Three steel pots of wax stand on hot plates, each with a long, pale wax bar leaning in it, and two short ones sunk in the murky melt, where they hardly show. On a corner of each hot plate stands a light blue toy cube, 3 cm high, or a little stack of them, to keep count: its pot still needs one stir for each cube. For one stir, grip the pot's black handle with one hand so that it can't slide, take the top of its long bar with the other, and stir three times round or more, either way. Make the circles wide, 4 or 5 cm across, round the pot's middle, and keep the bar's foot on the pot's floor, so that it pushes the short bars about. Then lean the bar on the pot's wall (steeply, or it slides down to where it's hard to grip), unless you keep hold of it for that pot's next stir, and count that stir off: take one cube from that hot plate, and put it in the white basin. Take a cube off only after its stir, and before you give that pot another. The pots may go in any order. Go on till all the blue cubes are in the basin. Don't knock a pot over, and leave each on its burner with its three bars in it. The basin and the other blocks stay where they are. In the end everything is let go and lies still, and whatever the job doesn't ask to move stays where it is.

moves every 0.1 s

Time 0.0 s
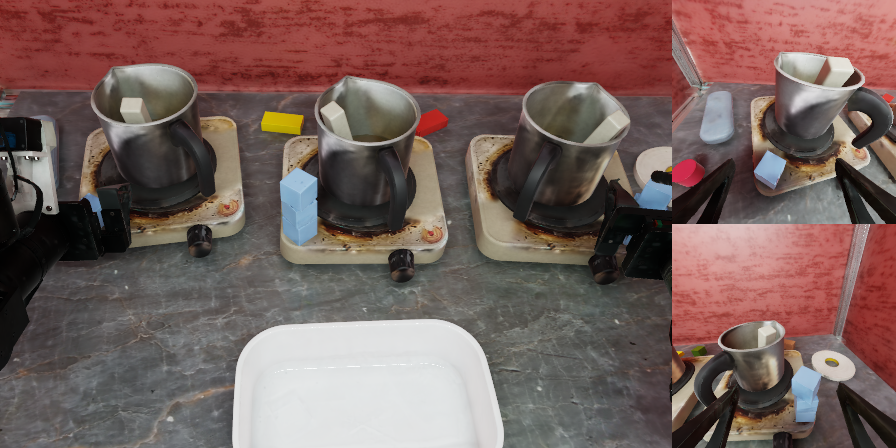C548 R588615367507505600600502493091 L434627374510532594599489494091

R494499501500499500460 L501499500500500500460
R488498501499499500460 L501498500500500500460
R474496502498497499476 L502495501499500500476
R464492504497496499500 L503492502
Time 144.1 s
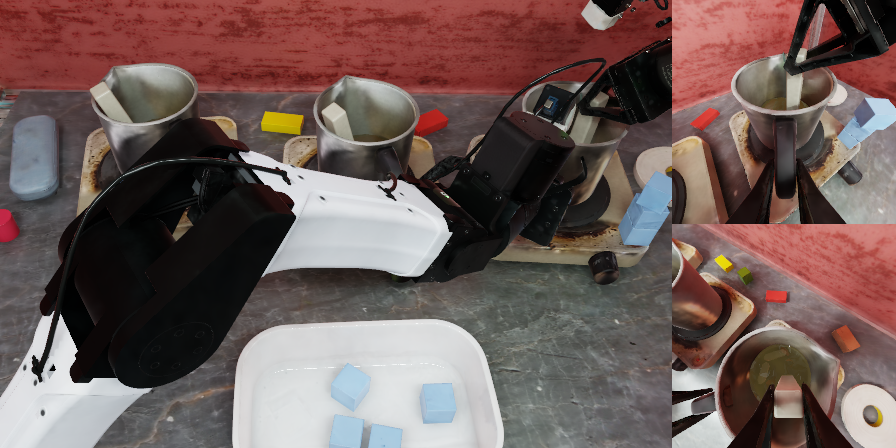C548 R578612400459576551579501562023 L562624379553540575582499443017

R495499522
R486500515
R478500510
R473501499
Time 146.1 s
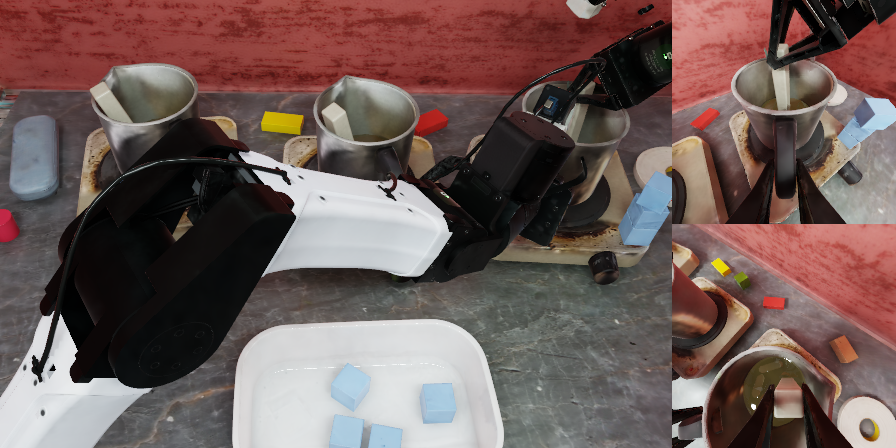C548 R574612405459576551578499563023 L562624379553540575582499443017

R473501492
R481502481
R487502470498501502490
R496502465496501502490
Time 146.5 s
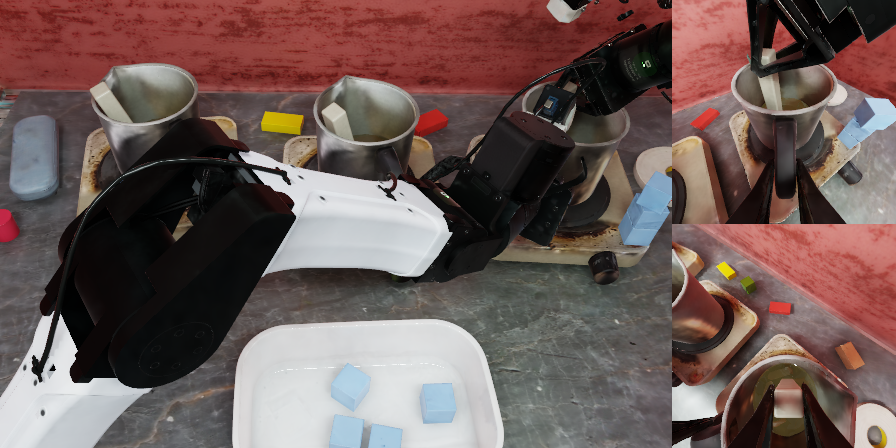C548 R569612402460574554577496563023 L562624379553540575582499443017

R503501464495501502490
R514501471495501502490
R522501477495500502490
R526501488495500501490
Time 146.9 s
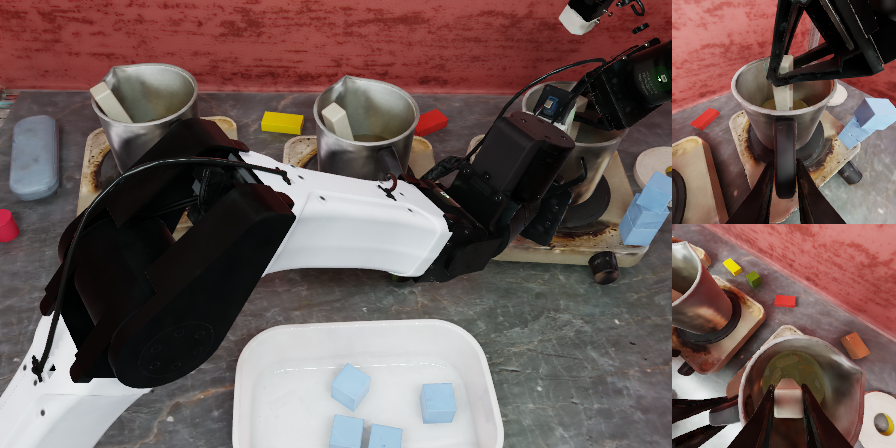C548 R572612397459574553578499563023 L562624379553540575582499443017

R528500496496500500490
R521499508497499499490
R514499519
R502499523
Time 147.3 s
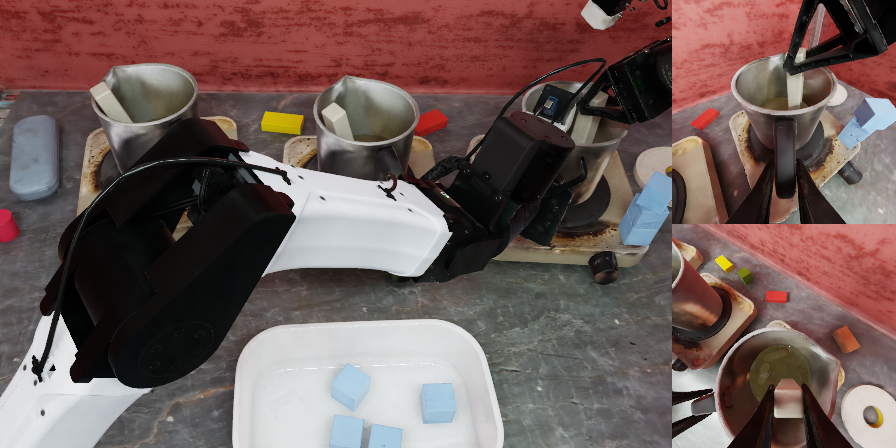C548 R578612400459576551579501562023 L562624379553540575582499443017

R494499523
R485500515
R478500510
R474501498
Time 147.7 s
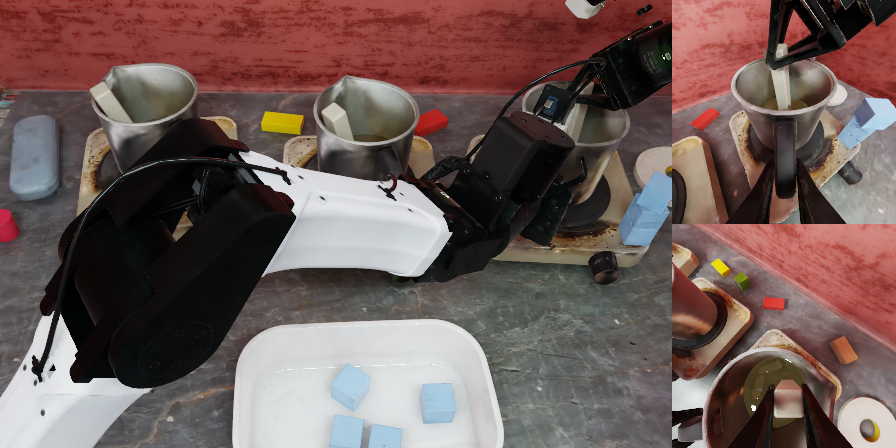C548 R574612405460576551578499563023 L562624379553540575582499443017

R474501491
R482502480
R487502470497501502490
R496502466496500502490
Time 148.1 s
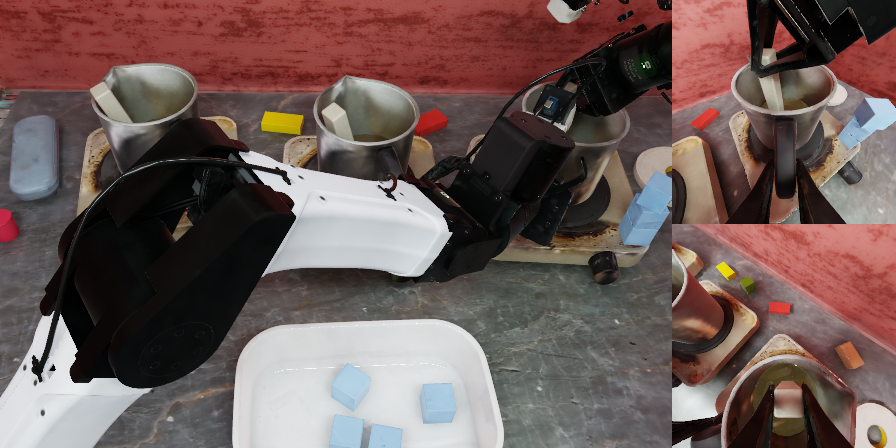C548 R569612402460574554578496563023 L562624379553540575582499443017

R505501465495500502490
R514501474495500502490
R520501482495500502490
R523501487500500505490
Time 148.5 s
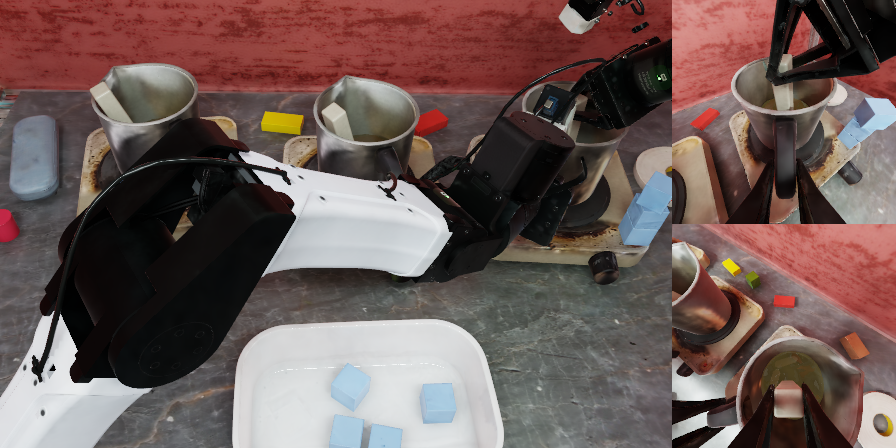C548 R572612397459574553578499563023 L562624379553540575582499443017

R522500488506499507490
R518500486510499509490
R515500485510499507490
R513500487509500506490
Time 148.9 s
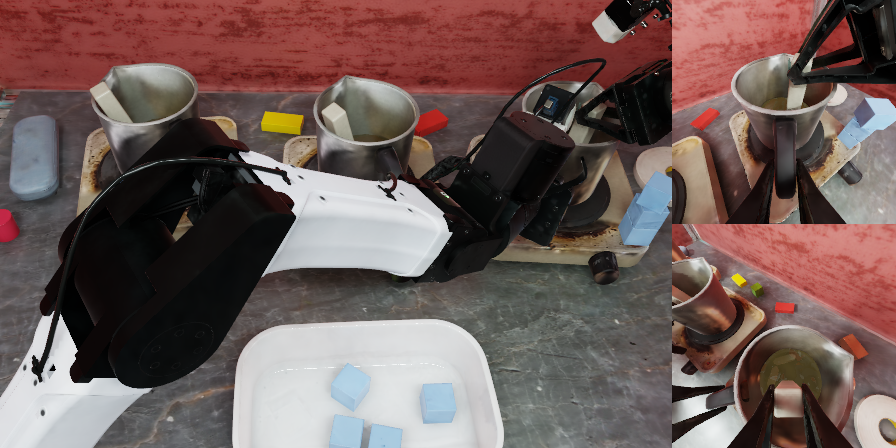C548 R576612395451565558577501564023 L562624379553540575582499443017

R512500489508500505490
R511501491505501504490
R511501492505501503490
R511502492505502504490
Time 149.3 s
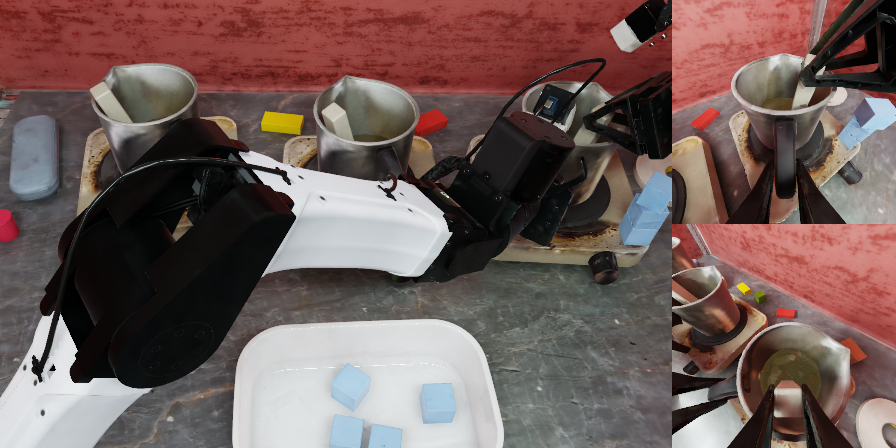C548 R577612392446556563576501565023 L562624379553540575582499443017

R511502491505502503490
R510502493503502502490
R508502495
R507502497
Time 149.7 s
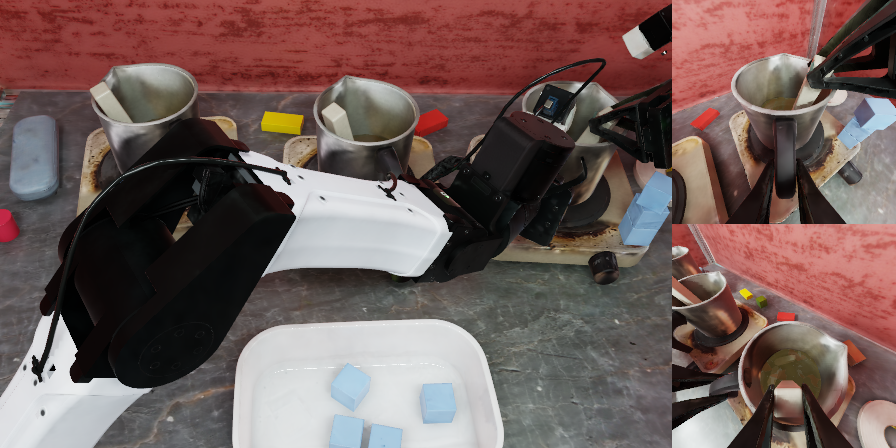C548 R578612391444552565576501565023 L562624379553540575582499443017

R507502497
R507502497
R507502497
R506501497
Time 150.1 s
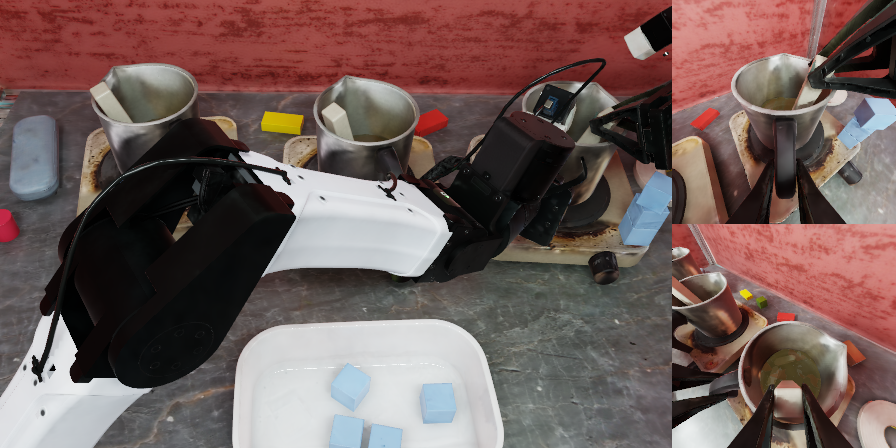C548 R579612391444551565576501565023 L562624379553540575582499443017

R505501497
R504501498
R502501498
R500501498
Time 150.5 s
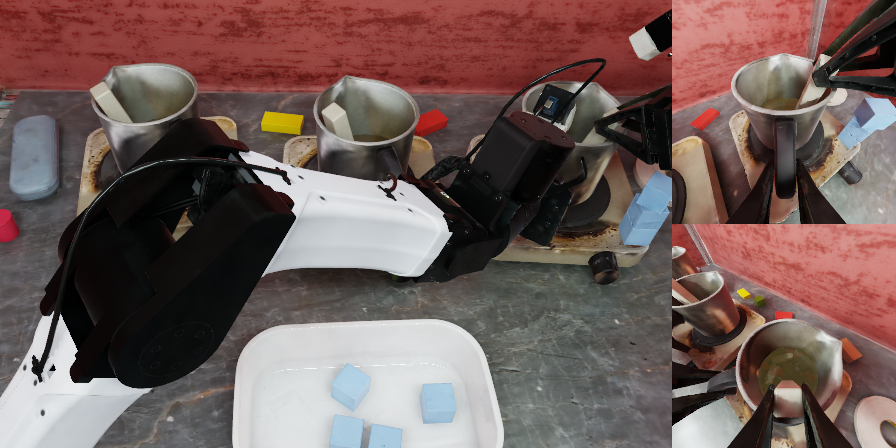C548 R580612391445552566577501564023 L562624379553540575582499443017

hold
hold
hold
hold
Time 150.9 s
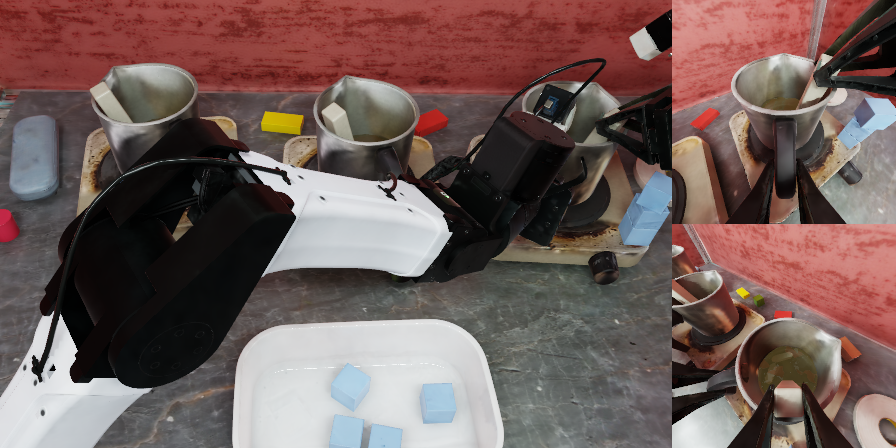C548 R580612391446552566577501563023 L562624379553540575582499443017

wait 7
R499501500500500500534 L500500500500500500532
R499501500500500500534 L500500500500500500532
R499500500501500500527 L501499500500500500525
R499497503 L503492502502501497500
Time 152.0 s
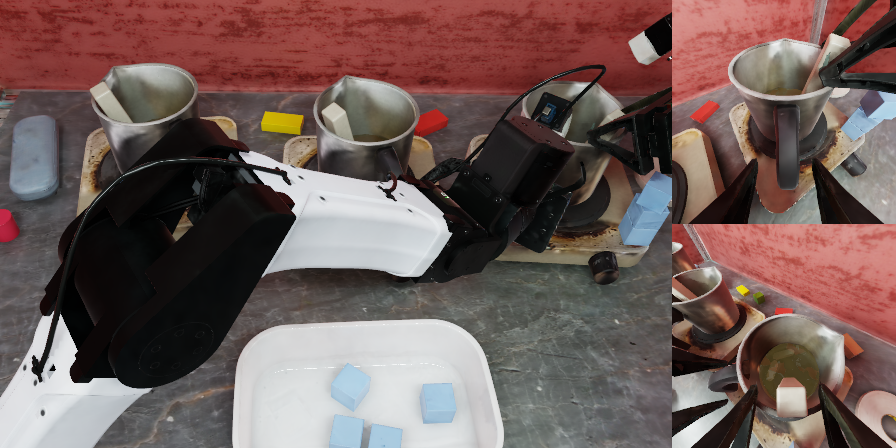C548 R580613390446554565577501563055 L561627378551544574582501443048

R500497503 L505489503503501496500
R500498503 L505489502503501496500
R500498503 L505489502503501496500
R501492502 L503486499503501497500
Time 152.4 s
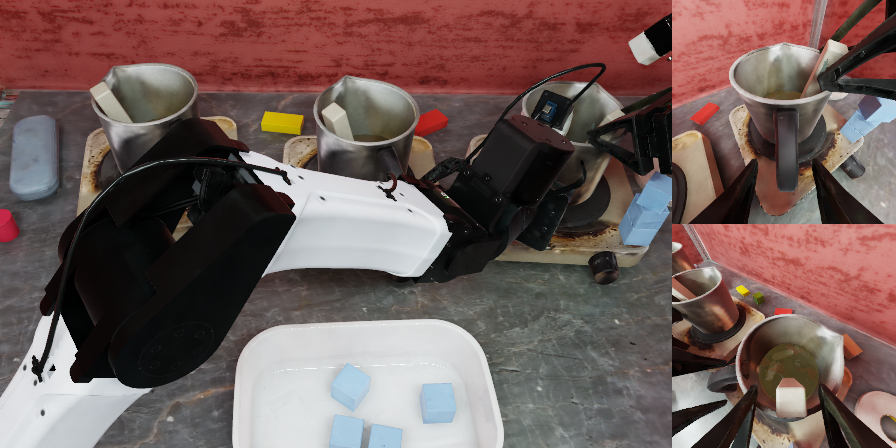C548 R580613390446553565577501563055 L561626378552542574582500443048

R501486500 L500484497502501498500
R503476497500499500500 L495476491
R505466494 L490467487
R512464489499497497500 L484453489502498498500
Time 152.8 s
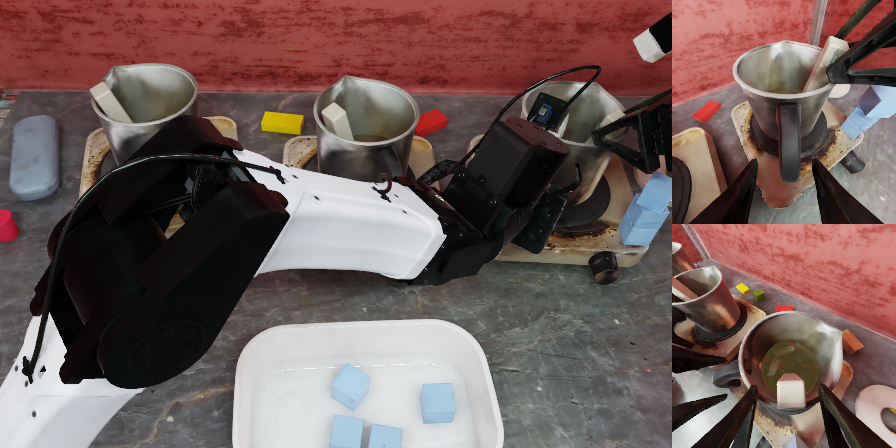C548 R582611388447556563578504562055 L559625377551543574582500443048

R516464485499495494500 L481443491502497497500
R519474480497492491500 L475445501502495498500
R520485475494490490500 L469455509501493499500
R516492475493490491500 L469469512499493501500
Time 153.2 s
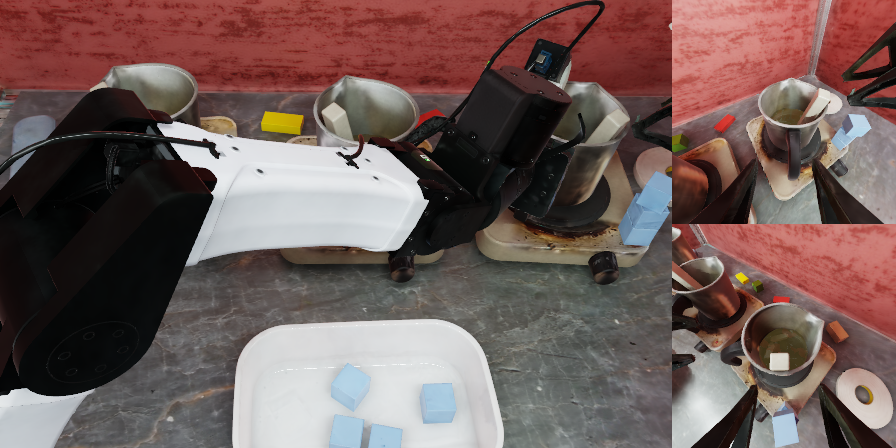C548 R590605383450564559576500565055 L555609376551538577584498445048

R515500476492490491500 L464478519498492502500
R515507477490489491500 L462479523498491503500
R517511478489489491500 L462475524499491502500
R516513481491490492500 L465470523500492501500
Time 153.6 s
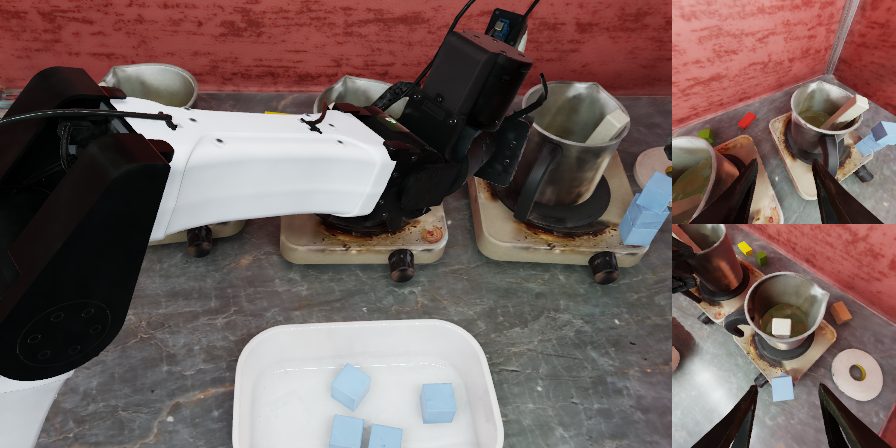C548 R595607377453573549572500569055 L546607383544541580587500451048

R511512484493492494500 L470466521501493499500
R507509488495493495500 L476464518501495498500
R506507493497494497500 L481464514502496498500
R505504497499495498500 L486467509502497498500
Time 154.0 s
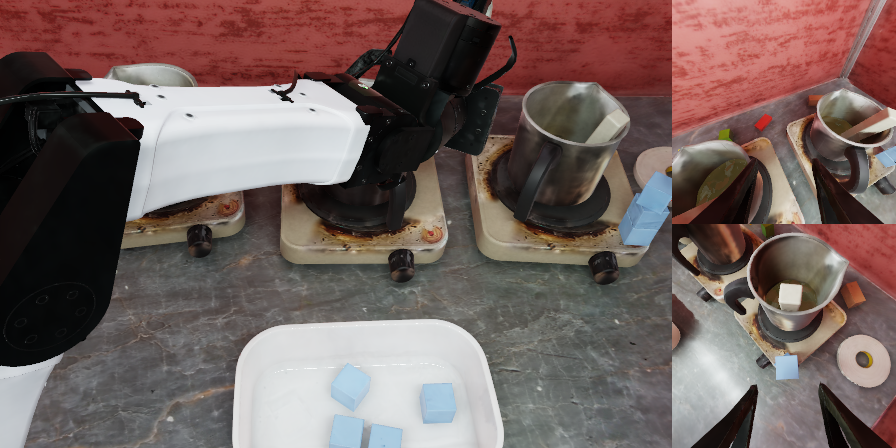C548 R599612372456580540568500573055 L537603390538542582591500458048

R504503501500496499500 L488470506
R501503504500496500500 L489471505
R499504505501497500500 L489471506
R499504506 L489470506502499498500
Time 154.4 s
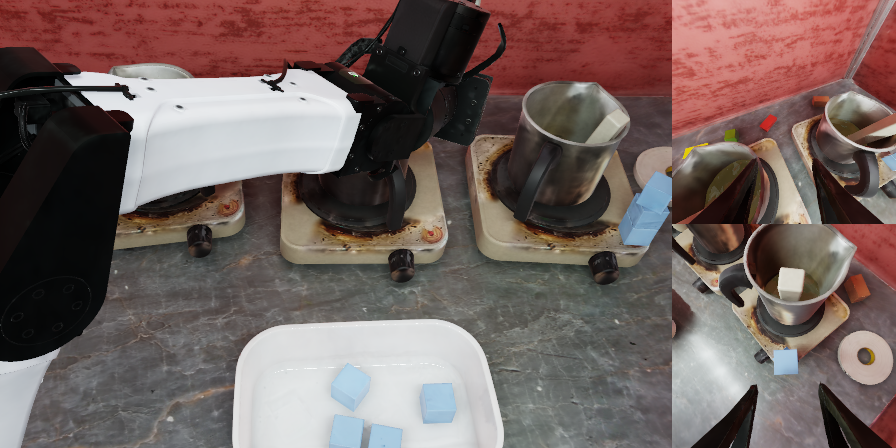C548 R600614371457582538567500574055 L535603392537543583591500459048

R498503506501497500500 L490469505502499498500
R497505505 L491469504502500498500
R497506505 L492470503502500498500
R497505505501498502500 L493471502502500498500
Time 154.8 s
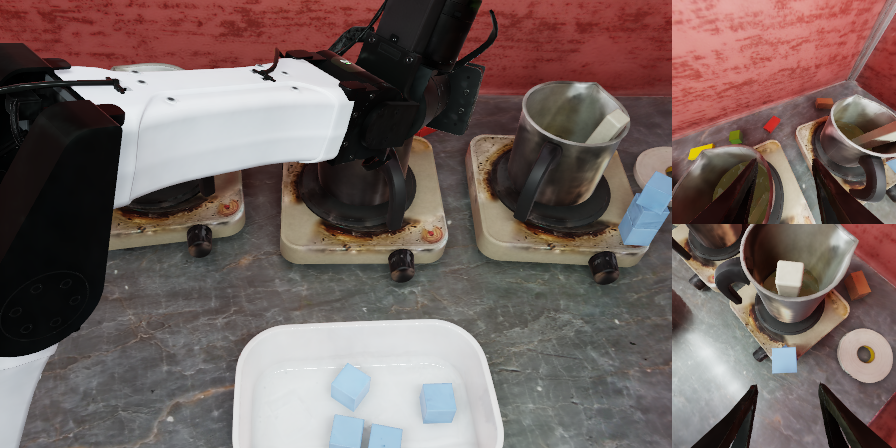C548 R600615371459583538567500574055 L533601394536543583592500460048

R496504505501497502500 L495472500502500498500
R496502505501497502500 L496473499503501498500
R496502505501497502500 L497474499503501498500
R496501505501498502500 L497474499503501498500
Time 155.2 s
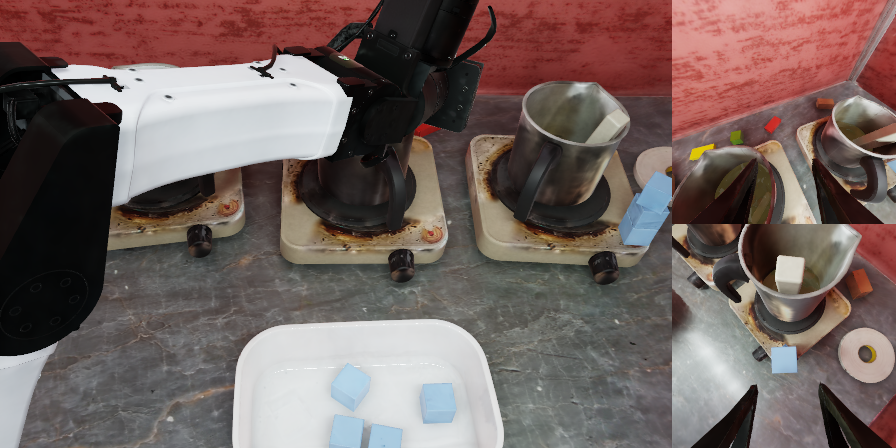C548 R600616371459583537567500575055 L532601394536543583592500460048

R496500505502498502500 L497474499503501498500
R496499505502498502500 L497476499503500498500
R496497504502498502500 L498482500
R496497503502498502500 L499494500
